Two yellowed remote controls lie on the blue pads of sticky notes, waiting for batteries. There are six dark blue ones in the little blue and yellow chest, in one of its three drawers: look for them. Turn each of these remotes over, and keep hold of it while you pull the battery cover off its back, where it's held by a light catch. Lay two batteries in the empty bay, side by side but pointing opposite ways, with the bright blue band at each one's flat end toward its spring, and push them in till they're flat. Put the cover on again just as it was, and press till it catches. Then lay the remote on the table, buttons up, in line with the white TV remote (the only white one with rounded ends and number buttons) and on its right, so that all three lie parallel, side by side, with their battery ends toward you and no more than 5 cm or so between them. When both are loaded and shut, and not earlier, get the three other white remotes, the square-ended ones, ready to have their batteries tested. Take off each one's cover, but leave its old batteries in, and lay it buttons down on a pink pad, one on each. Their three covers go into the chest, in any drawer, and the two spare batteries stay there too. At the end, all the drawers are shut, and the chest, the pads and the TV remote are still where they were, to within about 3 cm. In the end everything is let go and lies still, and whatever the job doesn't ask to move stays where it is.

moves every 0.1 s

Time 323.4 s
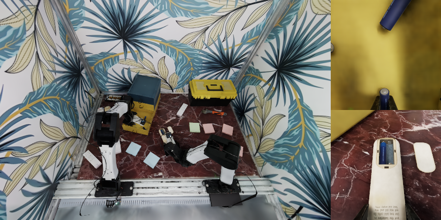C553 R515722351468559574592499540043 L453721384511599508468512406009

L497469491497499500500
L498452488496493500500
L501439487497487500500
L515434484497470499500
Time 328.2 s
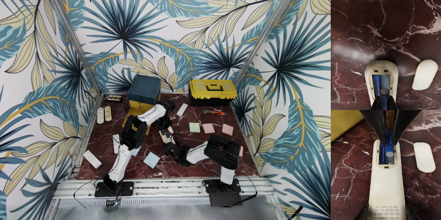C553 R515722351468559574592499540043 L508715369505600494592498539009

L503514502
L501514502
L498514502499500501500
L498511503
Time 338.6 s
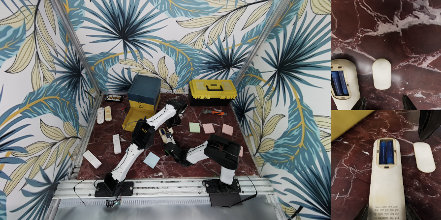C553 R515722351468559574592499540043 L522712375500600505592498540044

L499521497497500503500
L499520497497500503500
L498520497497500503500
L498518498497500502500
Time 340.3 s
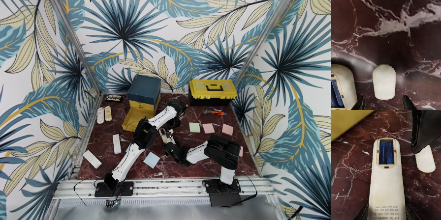C553 R515722351468559574592499540043 L522718375498600503592501540044

L504516506502501498500
L501519503501501499500
L497519498499500501500
L497512498
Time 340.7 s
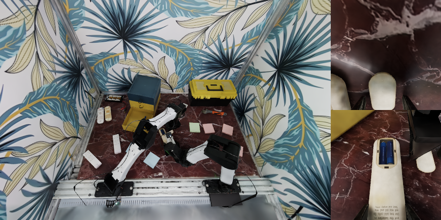C553 R515722351468559574592499540043 L522723374498600503592501540044

L499506500
L499504500
L499503500
L498503500
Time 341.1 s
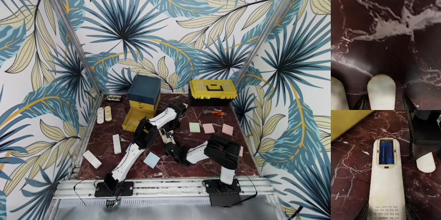C553 R515722351468559574592499540043 L522723375499600503592500540044

L498503499
L498503499
L498503499
L499502500
hold
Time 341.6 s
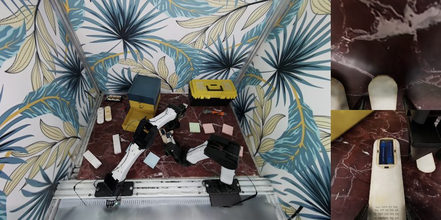C553 R515722351468559574592499540043 L522723374498600503592501540044

hold
L499501500500501500495
L499501500500501500495
L499501500500500500490
L498501499500500501490
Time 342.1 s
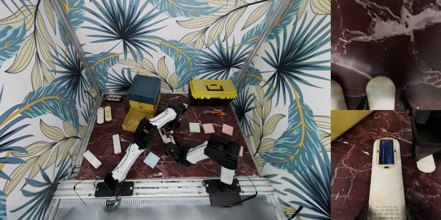C553 R515722351468559574592499540043 L523724375499600503592500540034

L498501499499500501490
L498501499499500501490
L498501499499500501490
L498501499499500501490
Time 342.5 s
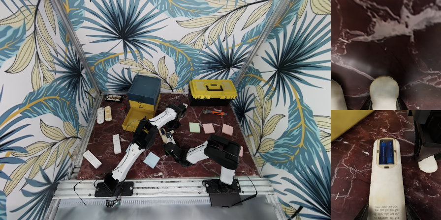C553 R515722351468559574592499540043 L523724375499600503592500539028

L498501499499500501495
L498501499499500501495
L497485496498500501495
L495469493497500502505
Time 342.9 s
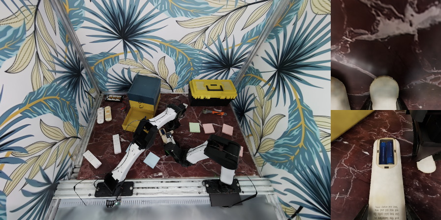C553 R515722351468559574592499540043 L522722374497600501592502540028

L496462495499501498500
L498462498501502494500
L490472495501503491500
L485470496503503488500
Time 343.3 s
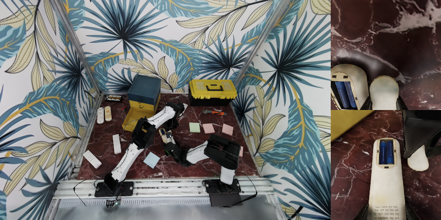C553 R515722351468559574592499540043 L516720371496600496592505538028

L480471496504502487500
L479475498505501487500
L487485500504501490500
L494493500503500494500
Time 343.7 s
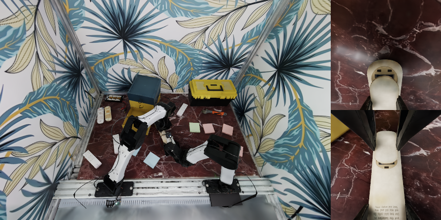C553 R515722351468559574591499541043 L507716368502600495592501539028

L503495501503501496500
L507492501503501496500
L505490500503501497500
L505490500503501497500
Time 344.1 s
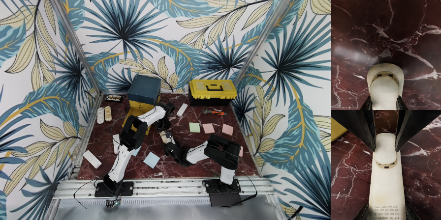C553 R515722351468559574591499541043 L507718368503600495592499539028

L505490500503501497500
L504489500503500497500
L503488500503500498500
L503488501502500498500
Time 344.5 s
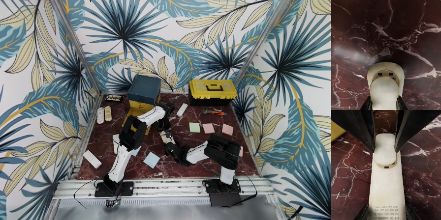C553 R515722351468559574591498540043 L507717368504600496592498539028

L503491502
L503494502
L503496503
L503496503
L503496503
L503496502
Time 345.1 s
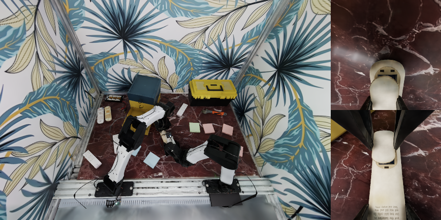C553 R515722351469559575592498540043 L507716368504600497592497539028

L502497502
L501498501
hold
hold
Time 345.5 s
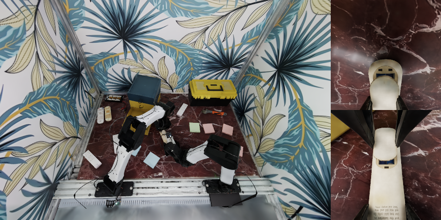C553 R515722351469559575592498540043 L507715368505600497592497539028

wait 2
L503501499500498500500
L505502498500497500500
L504502498
L504502499
L502502500
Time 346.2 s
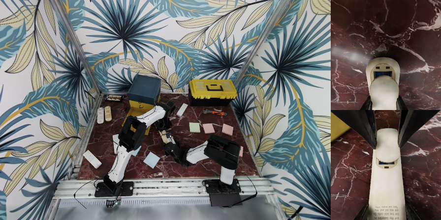C553 R515722351468559574592499540043 L508715368505600497591496540028

L502502500
L501503500
L501503500
L501503500
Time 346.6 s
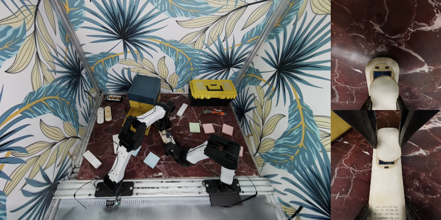C553 R515722351468559574592499540043 L508715368505600498591496541028

L501502500
L501502500
L501502500
L500502500
L500502500
L500502500
L500502500
L499502500
L497503500
L495503501
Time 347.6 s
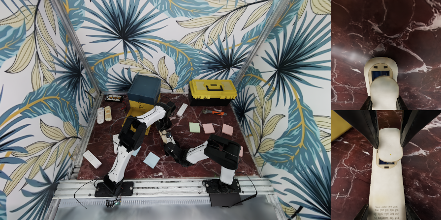C553 R515722351468559574592499540043 L509715368505600498591496541028

L495503501
L495503500
L495503498
L495503498
L495503498
